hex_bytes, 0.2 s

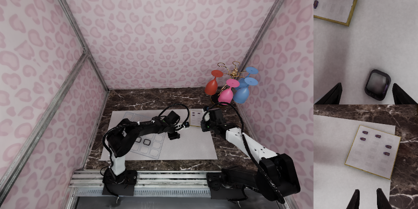R 275 780 423, -10 81 57, 99 0 17, 27. L 95 840 400, 45 87 21, 15 16 -98, 75. Camera 887, -4 79 61, 100 5 0

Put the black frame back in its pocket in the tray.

800800800800800800AFF8048038086D676495031C
